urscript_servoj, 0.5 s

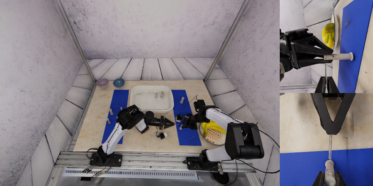R joints 3 82 45 -49 -29 -82, 229 -214 64, 4 48 -88, 100 -7 1, 13. L joints -48 135 53 81 47 90, 236 -139 67, -9 -100 -2, 0 2 -100, 2. Camera -157 50 862, 65 6 -76, 4 -100 -4
servoj([0.0458, 1.4397, 0.7926, -0.8593, -0.4979, -1.4335]) # right
rq_move(217) # right
servoj([-0.8298, 2.3647, 0.9273, 1.4139, 0.8157, 1.5794]) # left
rq_move(249) # left

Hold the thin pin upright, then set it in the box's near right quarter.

servoj([0.0487, 1.4489, 0.7563, -0.8277, -0.5122, -1.4281]) # right
rq_move(255) # right
servoj([-0.8498, 2.3700, 0.9419, 1.3929, 0.7949, 1.5776]) # left
rq_move(255) # left
